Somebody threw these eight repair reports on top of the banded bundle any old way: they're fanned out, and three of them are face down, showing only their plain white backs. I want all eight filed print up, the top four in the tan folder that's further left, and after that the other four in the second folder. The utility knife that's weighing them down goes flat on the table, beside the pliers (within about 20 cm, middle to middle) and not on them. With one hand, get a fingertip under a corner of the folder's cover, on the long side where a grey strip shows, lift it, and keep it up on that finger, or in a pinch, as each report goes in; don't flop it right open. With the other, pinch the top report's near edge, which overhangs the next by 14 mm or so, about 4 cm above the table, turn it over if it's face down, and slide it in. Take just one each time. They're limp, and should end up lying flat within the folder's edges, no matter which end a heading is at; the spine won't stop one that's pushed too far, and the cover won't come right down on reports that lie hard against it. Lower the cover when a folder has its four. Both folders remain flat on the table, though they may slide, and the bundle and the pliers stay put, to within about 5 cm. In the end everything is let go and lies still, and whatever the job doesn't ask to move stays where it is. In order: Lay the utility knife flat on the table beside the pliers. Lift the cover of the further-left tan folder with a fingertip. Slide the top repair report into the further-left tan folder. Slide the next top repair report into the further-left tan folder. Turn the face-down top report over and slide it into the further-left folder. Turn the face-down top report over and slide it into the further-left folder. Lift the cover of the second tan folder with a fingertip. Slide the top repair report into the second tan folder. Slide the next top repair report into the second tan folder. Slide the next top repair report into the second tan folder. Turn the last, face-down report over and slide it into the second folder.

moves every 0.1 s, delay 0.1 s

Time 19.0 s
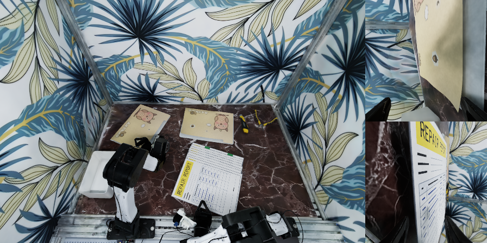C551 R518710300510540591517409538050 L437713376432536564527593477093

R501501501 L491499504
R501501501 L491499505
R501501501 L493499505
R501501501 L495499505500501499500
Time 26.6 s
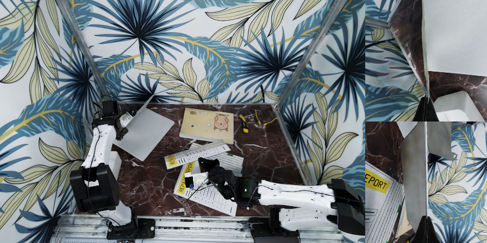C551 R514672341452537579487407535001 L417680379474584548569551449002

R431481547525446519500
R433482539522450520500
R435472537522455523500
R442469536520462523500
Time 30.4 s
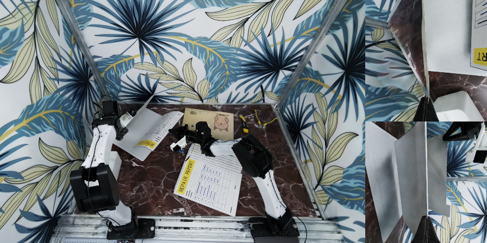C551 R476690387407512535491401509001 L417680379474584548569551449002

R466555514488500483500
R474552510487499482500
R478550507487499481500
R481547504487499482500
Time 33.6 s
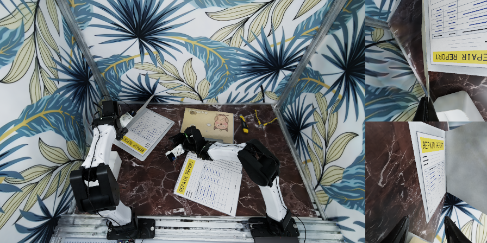C551 R482702374429553547464416540049 L417680379474584548569551449002

R558476442498546502500
R564479444498548502500
R569483443500549503500
R574487442501549504500
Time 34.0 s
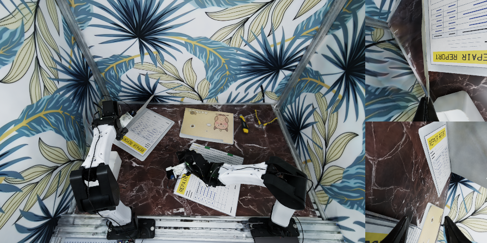C551 R493696350449556566477418552049 L417680379474584548569551449002

R575493441504547505500
R575495442507545505500
R569496449508539505500
R563494457509535504500
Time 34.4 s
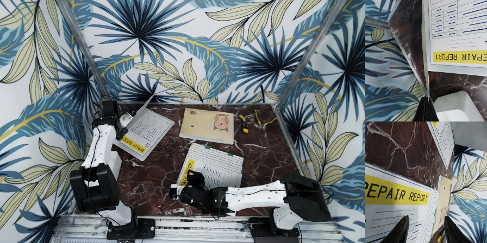C551 R507696325474556579497418557049 L417680379474584548569551449002

R551491467509531505500
R544492471509528504500
R538496470510523504500
R531497469511520504500
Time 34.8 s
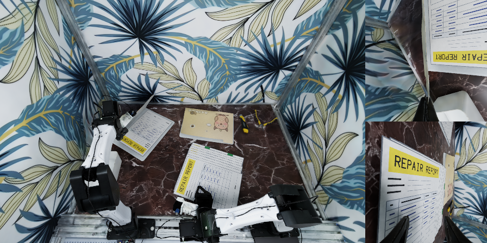C551 R515697309492554584514417555049 L417680379474584548569551449002

R518509471512513502500
R506519473511508500500
R506525490510508497500
R508525505509509494500
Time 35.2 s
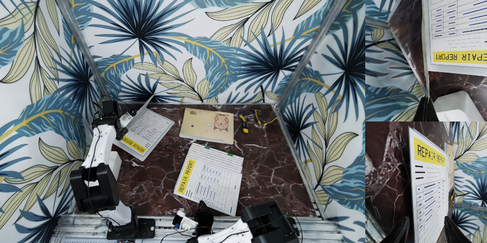C551 R516705297500548588520414547049 L417680379474584548569551449002

R512513518508509493500
R514502523506507493500
R514492524505506494500
R514488522504505495500
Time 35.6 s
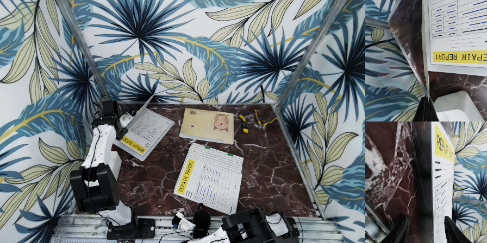C551 R517713299509544589520411542049 L417680379474584548569551449002

R512488516504503495500
R511488512504501495500
R510488509504500495500
R510488508504500495500
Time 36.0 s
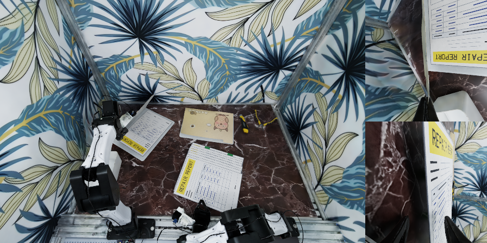C551 R517713302512544589521411541049 L417680379474584548569551449002

R510488508504500495500
R510488508504500495500
R509489507504500495500
R506490506504499497500
R502491503503499499500
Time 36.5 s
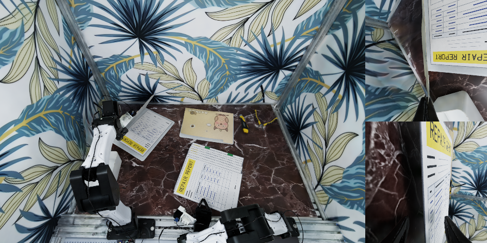C551 R520712303515542590517410539049 L417680379474584548569551449002

R500494502
R499495501
R498497500
hold
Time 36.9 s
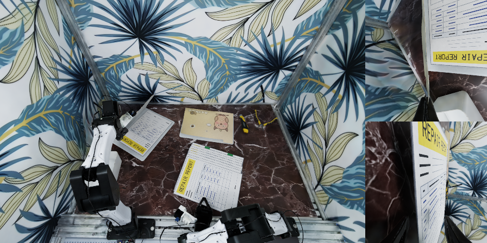C551 R520711304514539591516409537049 L417680379474584548569551449002

hold
hold
hold
R500501499499500500460
R500500499500500500460
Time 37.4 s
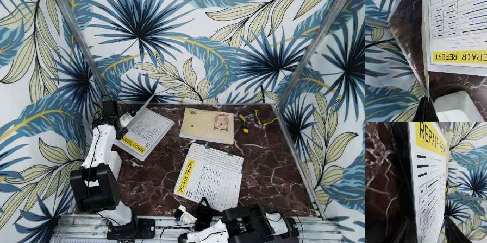C551 R520710304514539591517409537040 L417680379474584548569551449002

R500498500500500499469
R500497500500500499490
R501488501499498497500
R501480501498496496500
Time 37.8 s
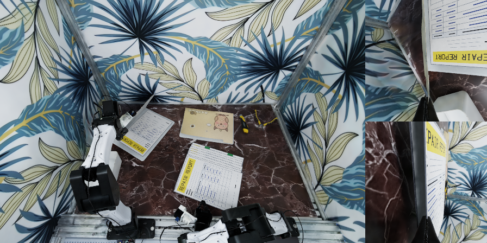C551 R520710304514539591516408537001 L417680379474584548569551449002

R499461504496492495500
R497448507495488493500
R496436519497483494500
R496431529500478494500
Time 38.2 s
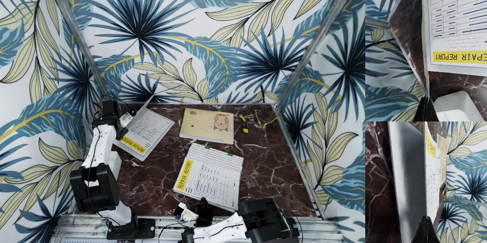C551 R520697305508544590514410542001 L417680379474584548569551449002

R494439536503476496500
R488447537505476498500
R476460534507475500500
R466467532508474501500
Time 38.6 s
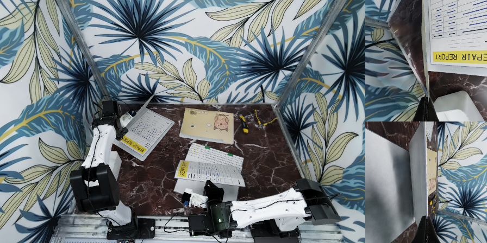C551 R524677317492545589507411545001 L417680379474584548569551449002

R455469533511468504500
R447466534512463508500
R436466540517454511500
R427463547522446514500
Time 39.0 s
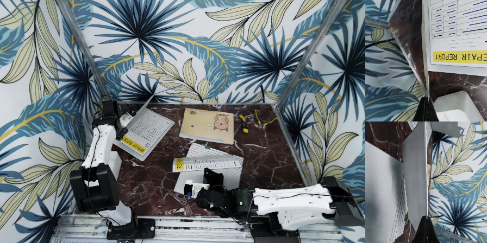C551 R521674328476541588495409541001 L417680379474584548569551449002

R422468554525441517500
R420471559528437519500
R419481561529436520500
R423488558529436520500
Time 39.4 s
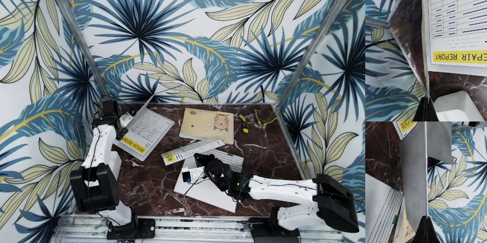C551 R509677348447535577487407534001 L417680379474584548569551449002

R425493554525441521500
R427489555523447523500
R430494548518459519500
R435505535513470512500
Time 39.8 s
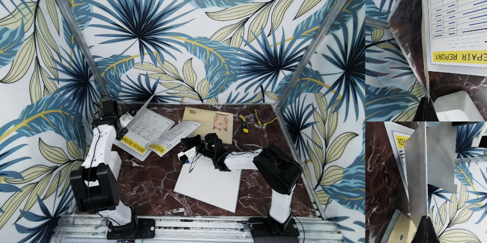C551 R493690376418525552486404523001 L417680379474584548569551449002

R437512523508480504500
R440524519503486498500
R448535512498490492500
R453543507495491489500
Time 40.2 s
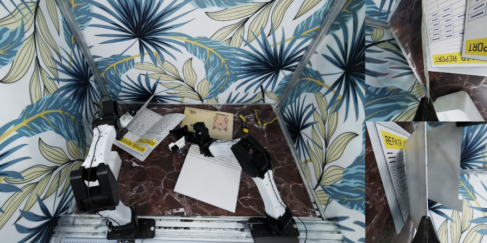C551 R477695390411520541486403517001 L417680379474584548569551449002

R462547502493492486500
R468548501492493485500
R472544502493494485500
R472541502493495486500
